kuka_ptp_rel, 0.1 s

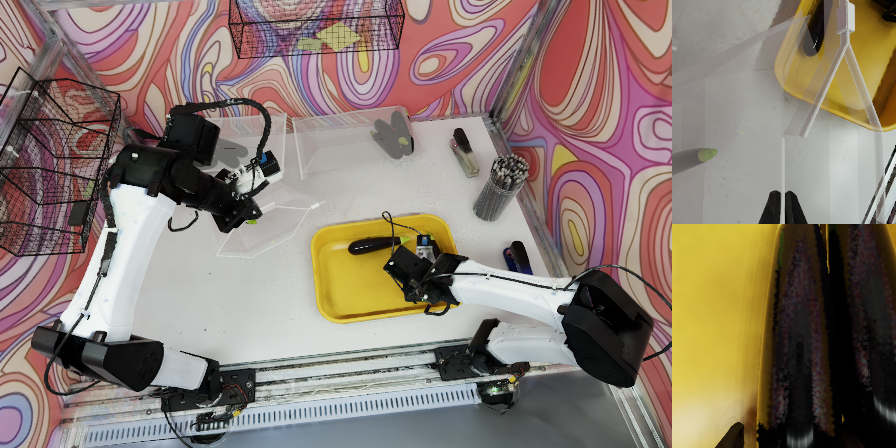R joints 46 71 31 -43 22 50, 178 -210 25, 36 -17 -92, -13 -98 13, 50. L joints -20 86 102 -85 21 42, 268 147 283, 19 -44 -88, -91 -42 1, 1. Camera -114 14 865, 50 -3 -86, -10 -99 -3

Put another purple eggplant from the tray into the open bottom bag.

R: PTP_REL {A1 -0.10, A2 -0.11, A3 0.02, A4 -0.06, A5 -0.01, A6 -0.11}
R: GRIP(50.9)
L: GRIP(0.0)
